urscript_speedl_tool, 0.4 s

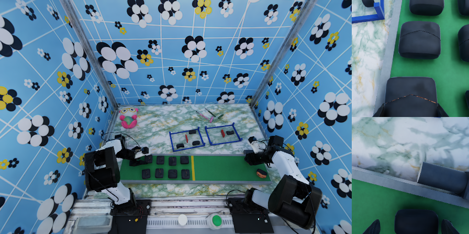R 440 819 351, -10 93 35, 97 2 23, 66. L -193 838 356, 69 72 8, 8 3 -100, 52. Camera 893, -1 77 63, 100 1 0

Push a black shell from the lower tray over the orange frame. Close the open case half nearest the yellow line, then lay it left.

speedl(in_tool([0.000, 0.001, -0.001, 0.01, -0.01, 0.00]), a=5) # right
rq_move(73) # right
speedl(in_tool([0.001, 0.001, -0.002, -0.02, 0.00, 0.00]), a=5) # left
rq_move(150) # left
